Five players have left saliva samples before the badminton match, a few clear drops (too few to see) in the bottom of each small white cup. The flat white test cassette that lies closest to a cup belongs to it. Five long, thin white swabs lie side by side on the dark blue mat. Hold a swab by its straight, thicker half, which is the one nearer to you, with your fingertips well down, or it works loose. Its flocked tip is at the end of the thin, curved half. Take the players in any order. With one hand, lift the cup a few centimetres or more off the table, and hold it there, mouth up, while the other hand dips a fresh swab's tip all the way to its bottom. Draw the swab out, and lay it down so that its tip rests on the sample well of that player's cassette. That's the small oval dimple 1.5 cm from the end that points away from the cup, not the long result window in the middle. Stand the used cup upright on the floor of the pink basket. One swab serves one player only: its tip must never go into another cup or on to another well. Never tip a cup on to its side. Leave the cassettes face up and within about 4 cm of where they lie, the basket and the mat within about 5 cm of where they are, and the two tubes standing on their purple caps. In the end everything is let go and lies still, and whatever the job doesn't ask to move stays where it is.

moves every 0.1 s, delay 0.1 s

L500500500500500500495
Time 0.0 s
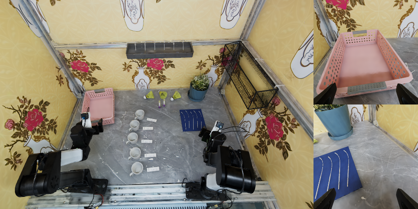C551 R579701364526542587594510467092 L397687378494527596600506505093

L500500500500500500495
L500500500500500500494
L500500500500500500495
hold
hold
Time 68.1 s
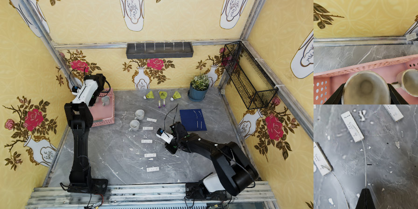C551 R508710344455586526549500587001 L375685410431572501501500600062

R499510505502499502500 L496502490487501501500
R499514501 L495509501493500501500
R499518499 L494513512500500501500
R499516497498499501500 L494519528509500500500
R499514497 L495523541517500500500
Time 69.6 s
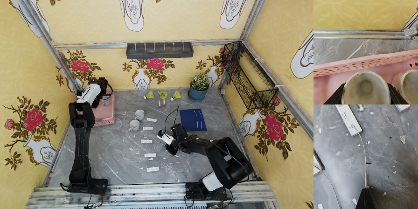C551 R509716344455586525549500587001 L374699417431572504500494600062

R499499501 L497516496494501501500
L497516496494501501500
L497514496495500501500
L497509497497500501500
L497503498
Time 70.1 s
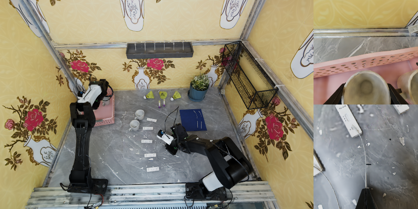C551 R509716344454585525549500587001 L374703416431572502501498600062

L498499499
L499497500
L500497500
L500497501
L500496501
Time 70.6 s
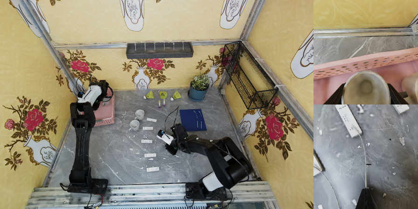C551 R509716344454585525549500587001 L373704415431572501501500600062

L500496502
L501496502
L501496501
L501496501
R500500500500500500514 L501497501501500500514
R500500500500500500509 L501497501501500500511
R500500500500500500506 L501497501501500499506
L502498501
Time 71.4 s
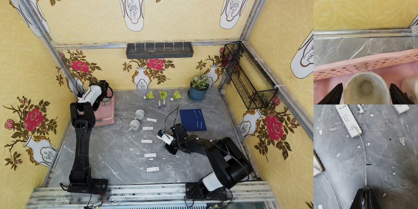C551 R509716344454585525549500587010 L373704415430571501501500600073

L502498501
L502498501
L502498501
R500500500500500500511 L501498501
R500500500500500500511 L501497501
R501500498499500500507 L502493501502500499500
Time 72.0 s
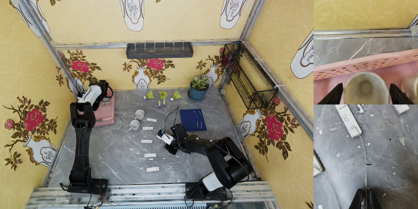C551 R509716344454585525548500587016 L373703416430571501501500600073

R502499495498500499500 L501489500
R507488490495501498500 L501482499503500499500
R511476486493502496500 L501475498504500499500
R524458501494514496500 L501469497505500499500
R537448517496526496500 L501468496505500499500
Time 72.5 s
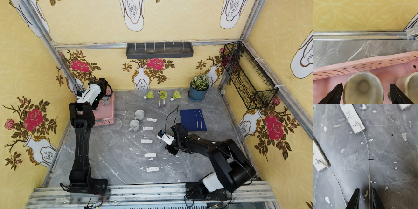C551 R510712342456587523549502587019 L373699416430571504501496600073

R559450541499543497500 L501472495503500499500
R574456556500554498500 L501476494502500499500
R586473560500559499500 L501480495502500499500
R589484560501560499500 L501480496503500499500
R589500558502556500500 L508475501506504498500
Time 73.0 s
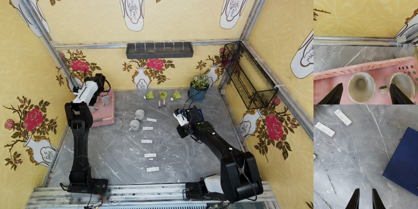C551 R532693363474585547587500549019 L373688416430571509501489599073

R587505561505553501500 L516472505509507497500
R573512555507541500500 L538479498503523492500
R559517549508530499500 L558488491497537489500
R536522534508518499500 L577499481490554489500
R522525524507511498500 L586503480488563489500
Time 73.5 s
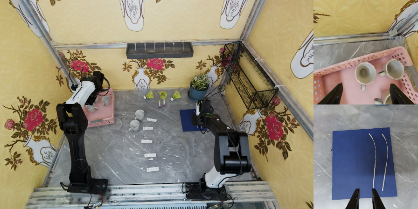C551 R560702381500585552600501497019 L382680411438576522520487597073

R511524513505506498500 L587506478490570492511
R508528503502505498500 L585507478493573494511
R506526498500504498500 L585507476498575498506
R506522499500504498500 L586503477503577499500
R506516500501504498500 L589503478511579502500
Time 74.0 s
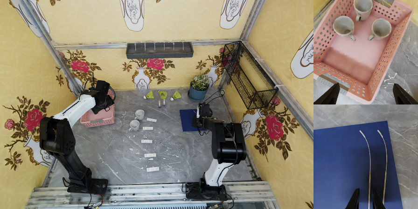C551 R562713384502585553600501493019 L412681396476585547585495553083

R506514499501504498500 L590503478517580503500
R506511497500504498500 L588511474521576504500
R506509496499504498500 L586515472523572504500
R506506497499504498500 L575521472518557501500
R506506497499504498500 L564524473513543499500
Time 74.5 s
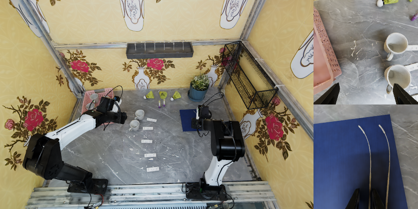C551 R562716384502585553600501493019 L441688381522579557594498466083

R506505497499504498500 L545520482508526498500
R506505496499504498500 L531518487505516497500
R506506496499504498500 L518512495503509497500
R505506496498503499500 L512511498502506498500
R504505496498502499500 L510509499501504498500
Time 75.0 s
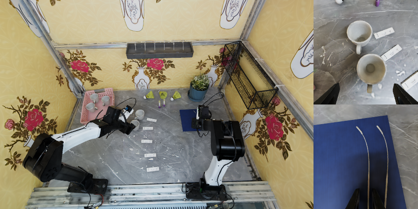C551 R563716384504584554600501492019 L453694374536577553581502442083

R502505495 L509509499500504498500
R501505495 L508510499500504498500
R501505495 L508510499500503498500
R501505495 L508510498500503498500
R501505495 L507508498499503498500
